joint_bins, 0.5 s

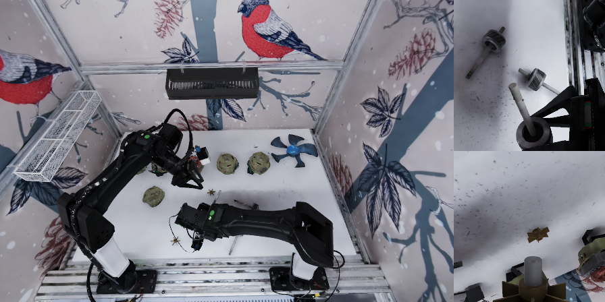R joints 72 96 69 -44 36 -90, 207 12 131, 63 7 -78, 31 89 33, 44. L joints -26 100 100 -79 46 50, 255 39 257, -20 -69 -69, -95 -3 31, 32. Camera -121 -56 880, 64 0 -77, -2 -100 -1

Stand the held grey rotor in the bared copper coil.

134 136 131 125 145 118 0 120 127 117 147 127 116 87
